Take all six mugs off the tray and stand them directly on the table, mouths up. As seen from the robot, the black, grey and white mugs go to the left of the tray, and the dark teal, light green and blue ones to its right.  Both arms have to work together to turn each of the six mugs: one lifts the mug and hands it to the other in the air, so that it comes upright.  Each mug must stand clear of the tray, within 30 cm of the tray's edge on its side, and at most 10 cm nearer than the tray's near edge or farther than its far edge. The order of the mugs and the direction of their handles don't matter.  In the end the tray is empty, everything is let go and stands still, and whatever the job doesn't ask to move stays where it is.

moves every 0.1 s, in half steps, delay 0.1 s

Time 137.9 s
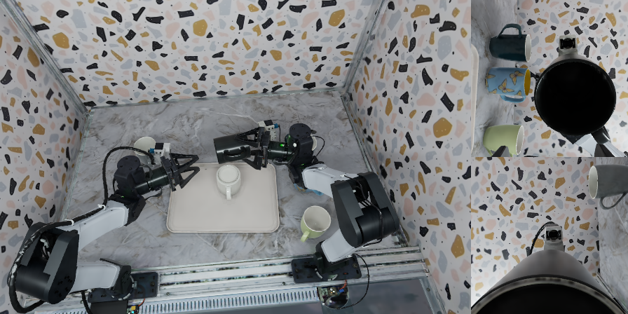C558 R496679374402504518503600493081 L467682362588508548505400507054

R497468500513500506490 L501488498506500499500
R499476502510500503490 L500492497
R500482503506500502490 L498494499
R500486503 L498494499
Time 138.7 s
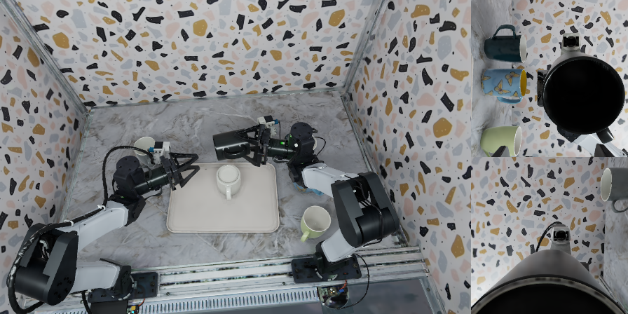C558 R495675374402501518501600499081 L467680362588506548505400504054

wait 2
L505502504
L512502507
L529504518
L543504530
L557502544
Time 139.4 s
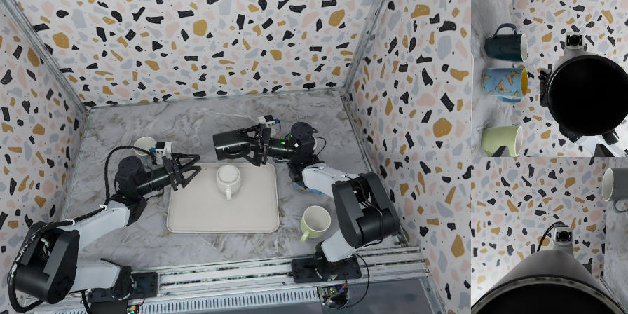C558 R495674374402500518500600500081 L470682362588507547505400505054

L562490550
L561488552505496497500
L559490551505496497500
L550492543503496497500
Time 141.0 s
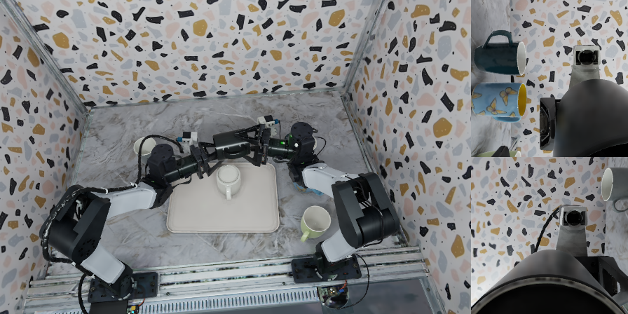C558 R495675374402501518501600499081 L487683373588507547506400504054

hold
hold
hold
L500500500500500500460
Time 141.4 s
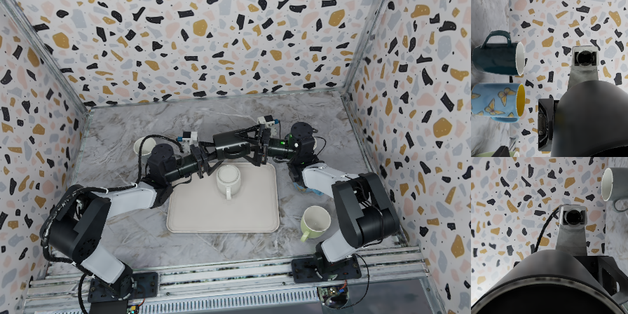C558 R495675374402501518501600499081 L487683374588507547505400504054

L500500500500500500460
L500500500500500500465
L500500500500500500485
L498502499498500499493
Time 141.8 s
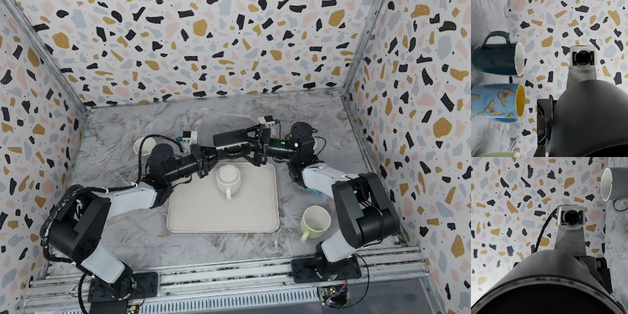C558 R495675374402501518501600499081 L487683374588506547506400503008

L498502499498500499493
L498502499498500499493
hold
R500498500503500500515
R500500500503500500515
R508498499503500500514 L491502495
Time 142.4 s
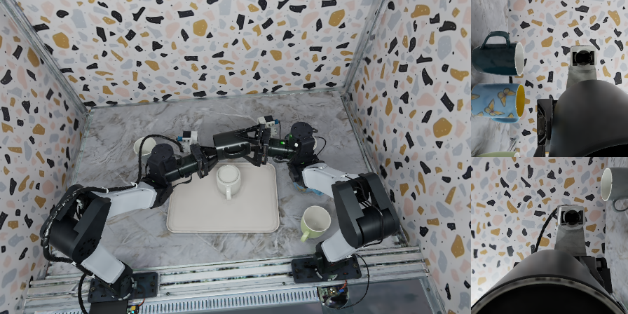C558 R495674374402500518500600499087 L487683374588507547505400504008

R514506499 L482496491
R525506495 L463498485502500507493
R539506493 L447500480501500514493
R549510491501502496500 L422508478500502526493
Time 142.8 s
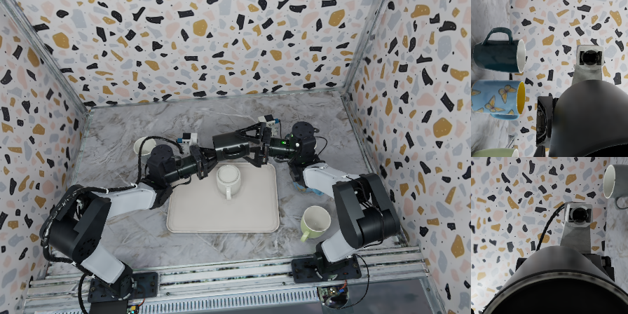C558 R496674373401500516500600501094 L487684373588507547505400506008

R547518487500500490500 L411520474499504536493
R541532482500496484500 L403536470495510547493
R535552479495492478500 L407536463497516554493
R522566482494492469500 L405532462498522563493
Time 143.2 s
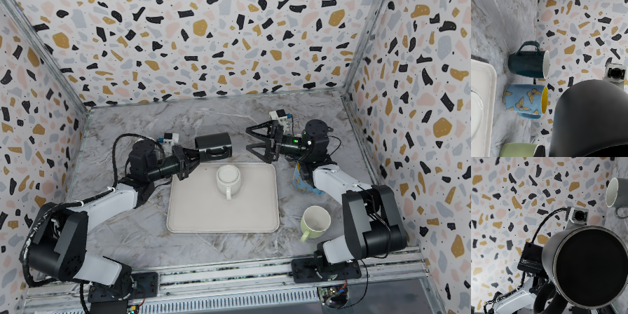C558 R504669373402499519502599511095 L472686373584520550517402510008

R511568483496490463500 L405524464500526567493
R497570482501488457500 L397524463498530573493
R489580478502488450500 L388534453494532577493
R486594476504488441500 L375548451488532585493
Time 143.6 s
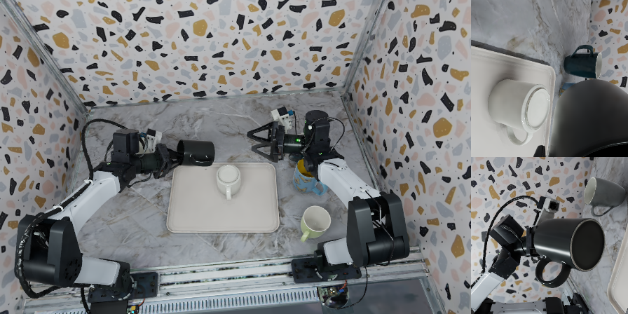C558 R506672373402514517517596521095 L453691372573551545552415512008

R481604472506488435500 L367562449483532591493
R483614473508488427500 L359566445477530595493
R486622473509490422500 L354562446479530596493
R490622474511490419500 L357554448480530592493
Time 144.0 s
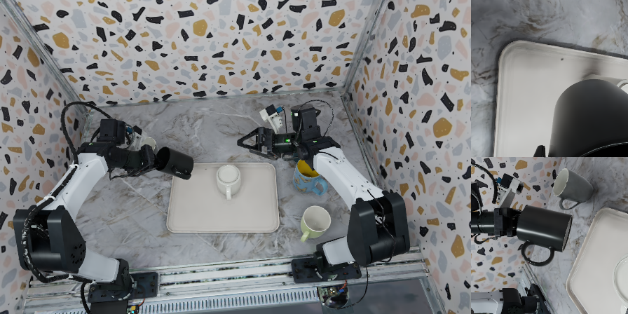C558 R501677371408537515540584538095 L432699371547581535584447512008

R495618475514490416500 L362552455481528587493
R499614479517490416500 L381550463482524576493
R501612480518492414500 L396548470486522566493
R505610484520492415500 L422548475488518547494
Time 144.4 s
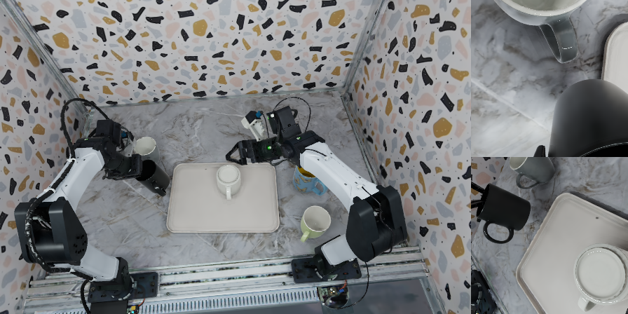C558 R496685368424563518561558553095 L413708367512596526599486506008

R510606485520494415500 L440554475489514535494
R514598489519496420500 L465550479491510521494
R519590489516498426500 L481542485493508512494
R523580493512500435500 L490530490495508506494
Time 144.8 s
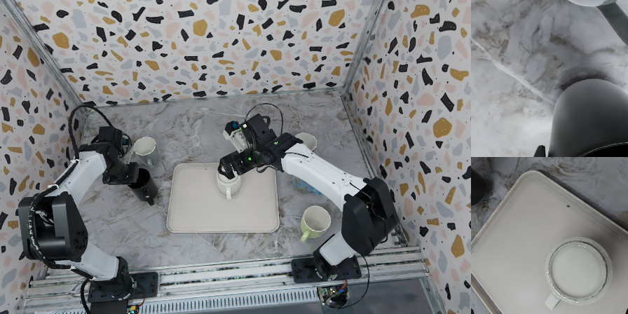C558 R491693366446580526571526565095 L405716365497598522600503503008

R526572493508502442500 L495522491497506503494
R528564494504504454500 L497514485496506502494
R528556491499504463500 L498510483494506501494
R529550490495504471500 L498508483494506501494
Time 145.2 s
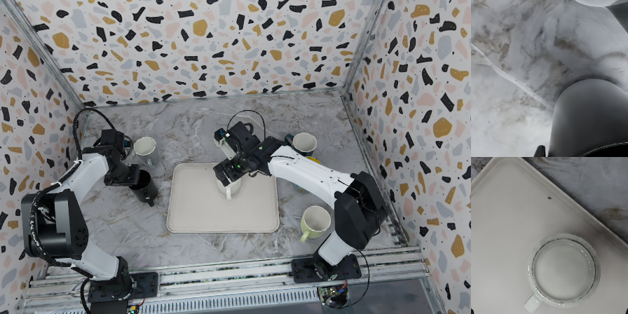C558 R490697366461586534573506568095 L404719366495597523600505502008

R527546489492504475500 L498508483494506501494
R524546486489502478500 L498508483494506501494
R523546485488502480500 L498508483494506501494
R521546484487502481500 L498508483494504501494
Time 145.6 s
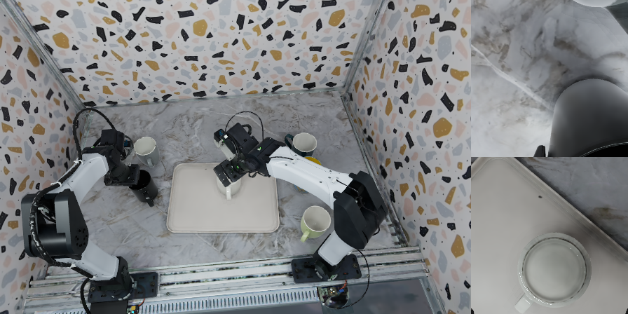C558 R491698367465587536574501567095 L404719366495597523600505501008

R518540484487502484500 L498508483494502501494
R513526487490502490500 L498508483493502499494
R509514492495502493500 L500508484493502499494
R504506495 L500508484492500501494
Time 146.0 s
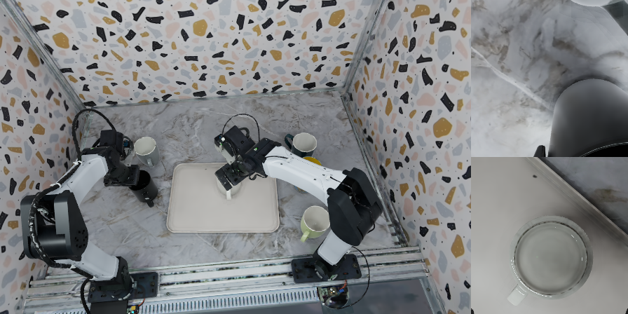C558 R493703365472590532574499567095 L404719366496597524600504499008

L501508483492500501494
L501508483492500501494
L501508486493500499494
L500506487494500501494
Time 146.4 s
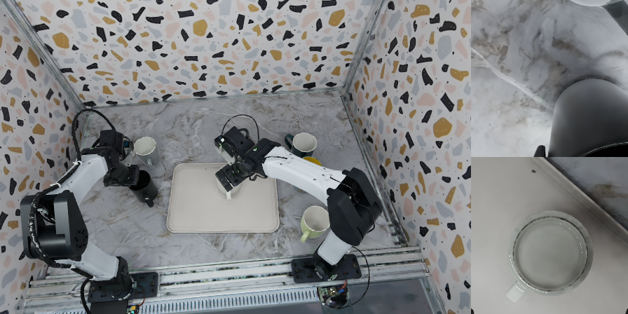C558 R494703365473591532574499567095 L404719366496597524600504499008

R497506503 L500506487494500501540
R496512505 L500506487494500501540
R490528512 L501502493494500501535
R486540517 L500492510504500501509
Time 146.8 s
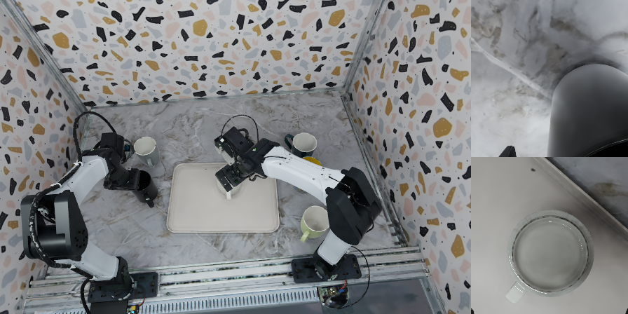C558 R494704365473591531574499567095 L404721362496598519600504499048

R482556522 L500478513507500501505
R483564525 L500466513507500501500
R481564526 L502438507507500501500
R480558528 L503412503507500501500
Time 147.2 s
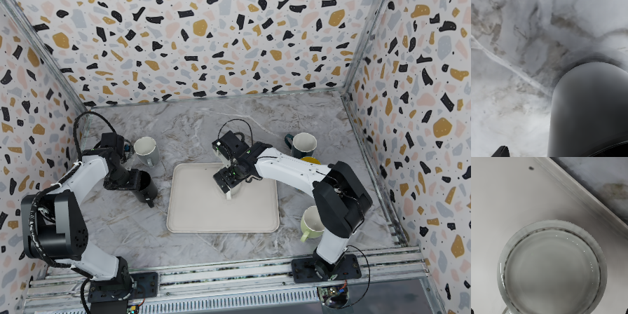C558 R491712367474592530574499567095 L404720362496598518600504499054

R481550526503498505500 L504392495507498501500
R483542525503498505500 L505386494508498499500
R488532518 L506408492506498499500
R491524514 L508434491
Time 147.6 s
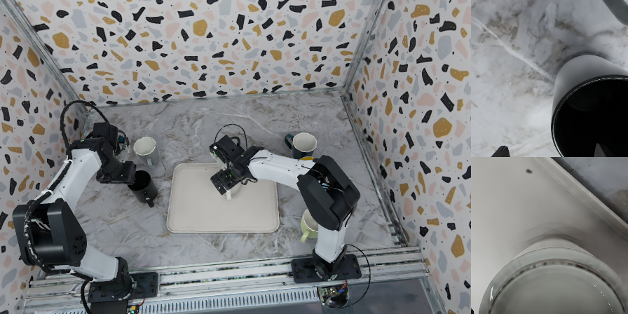C558 R488720370474592531574499567095 L404707362495598519600505499054

R497514507 L506460492
R501510506 L505472497
R503508503 L505476504508498499500
R504510501 L505476509510498500500
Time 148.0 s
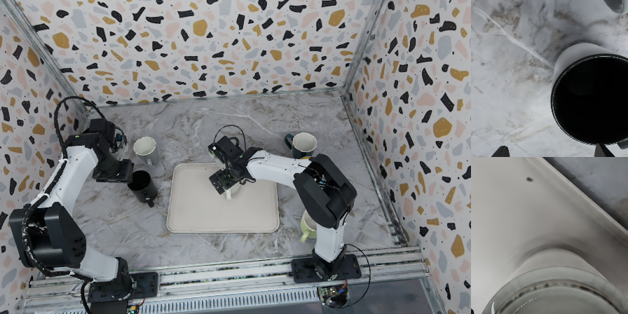C558 R487721371473591532574499567095 L404704359496599516600505498054

R504510501 L504474514511498499500
R506510499 L504474514511498499500
R506508499 L504476514511498499500
R503506500 L504482511508498499500
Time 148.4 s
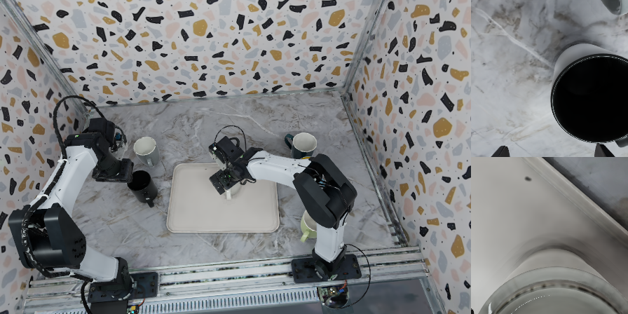C558 R487722372473591532574499567095 L404702360495598518600505499054

L503492505
L502498504
hold
hold
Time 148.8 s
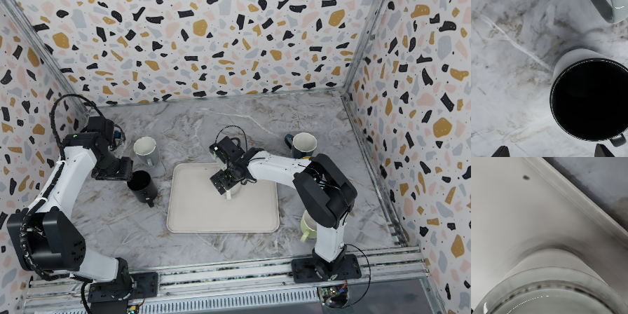C558 R488722372472591532574499567095 L404700360495598520600505500054

hold
hold
hold
hold
hold
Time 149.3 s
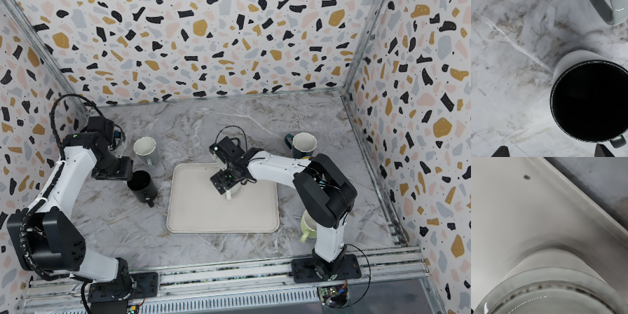C558 R488722372472591532574499567095 L404700360495598520600505500054

hold
R502500501500500500460
R500500500500500500460
R501500498500500500460
R501500498500500500460
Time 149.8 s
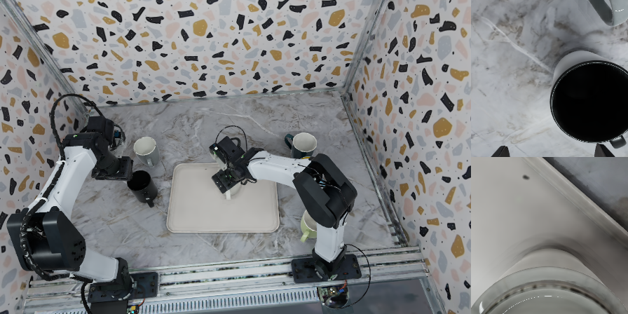C558 R488722372472591532574499567082 L404700360495598520600505500054

R501496498500500500460 L506500499501500496500
R500492500 L513498500500500490500
R500474500 L528494500502498478500
R501458498 L543490501504496467500
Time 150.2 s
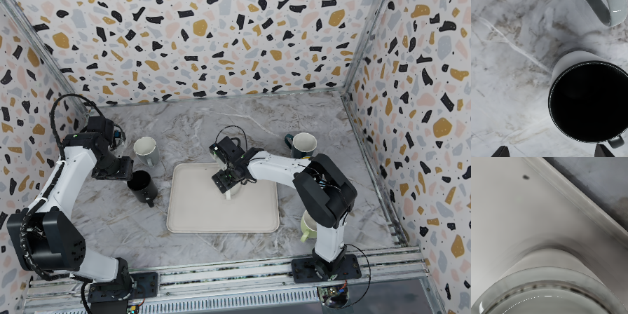C558 R488722372472591532574499567082 L405700361497598521600503500054

R501434498497502507490 L566482502506494451500
R500412500493504515490 L584474501508492439500
R498386506488508531490 L601468502509490425500
R494362511488512547490 L614464502511488414500
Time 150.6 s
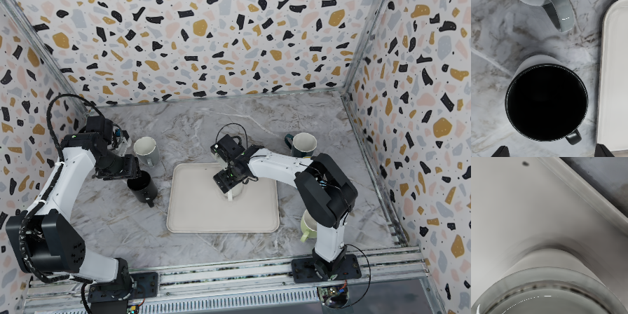C558 R489722370474593527574501567082 L412699361513596523599486501054

R487352513484516564490 L624468500509486407500
R485352509478518575490 L628468501507488403500
R482362503472518585490 L627462505510488402500
R480370499467518592490 L623456510511490404500
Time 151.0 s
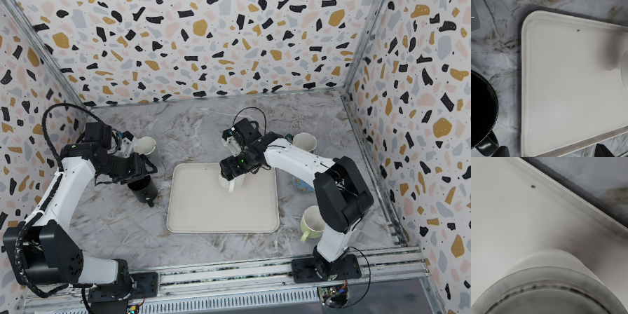C558 R493709372455587519578528557082 L430694361551580531583444507054

R479374494466518596490 L618450510515492409500
R476374491465516598490 L610444517515492415500
R474366494469514599490 L599442518516492420500
R473356499472514601490 L587440519516492426500
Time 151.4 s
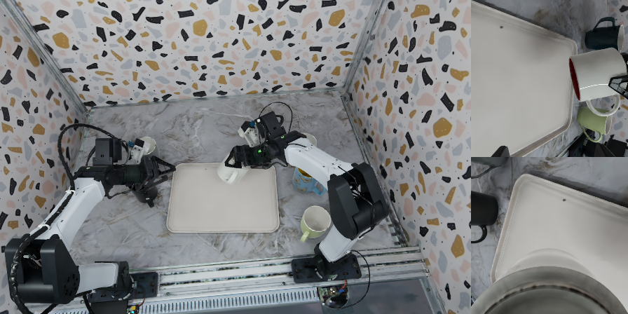C558 R495702372431572512570561536082 L445693360574556537557418510054

R476352501476512599490 L576440520517492431500
R480348502480512597490 L569436520517494434500
R485350503488508588490 L559434519519494441500
R487350503494506580490 L550440517517494447500
